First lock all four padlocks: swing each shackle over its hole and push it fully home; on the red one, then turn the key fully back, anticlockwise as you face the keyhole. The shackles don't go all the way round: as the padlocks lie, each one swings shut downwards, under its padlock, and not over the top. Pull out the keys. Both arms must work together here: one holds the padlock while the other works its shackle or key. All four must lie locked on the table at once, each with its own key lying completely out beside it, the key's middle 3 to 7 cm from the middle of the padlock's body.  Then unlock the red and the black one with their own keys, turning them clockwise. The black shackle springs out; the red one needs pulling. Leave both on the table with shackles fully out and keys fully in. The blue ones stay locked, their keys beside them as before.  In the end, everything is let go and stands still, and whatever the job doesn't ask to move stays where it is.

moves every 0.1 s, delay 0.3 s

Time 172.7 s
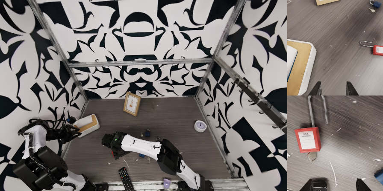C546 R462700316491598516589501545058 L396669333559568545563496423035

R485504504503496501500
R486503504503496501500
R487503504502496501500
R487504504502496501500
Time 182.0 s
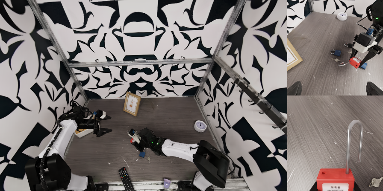C546 R481692333429561536546501589038 L448656339591535520522497403091

R491439503514479527490 L528488503502507489500
R497439505515480528490 L533489502501508489500
R497438502515478528490 L532491503501508489500
R496444499514479526490 L528494503500507490500
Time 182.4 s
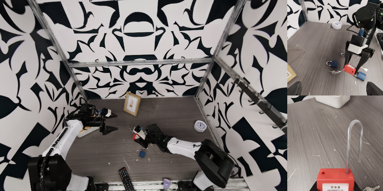C546 R485688338417548530537506593038 L458653340595528513514497401091

R500448502513480525490 L525494502500507490500
R499453499513480523490 L520496503500505491500
R502457498511480521490 L519499503500505492500
R501460496510483518490 L516500502500505494500
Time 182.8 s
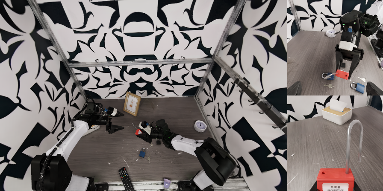C546 R489679342407529522525507597038 L467650340598520506506498400091

R499462494510484517490 L512499502500504495500
R498463494510485515490 L509500502500503495500
R500466496509487514490 L508502501500503496500
R501468497509488513490 L508503500500503496500
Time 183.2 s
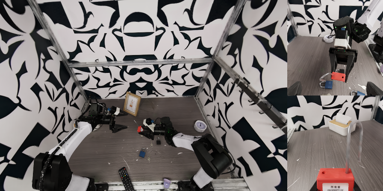C546 R491676344403517515516507598038 L472650341599515503503497400091

R501468497509488513490 L508502500500504496500
R501469497509488512490 L508503500500504497500
R500471497509489510490 L506504500500503497500
R498471496509491509490 L504504500500502498500
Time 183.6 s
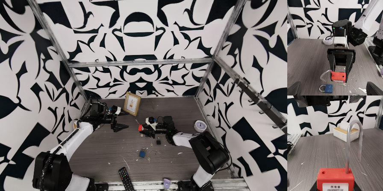C546 R493673345401508509509508599038 L473649341599513502502497400091

R497472496509492507490 L503503500500502498500
R496474496509493506490 L502503499
R496477497509494505490 L502504499
R496477498509495505490 L502504499
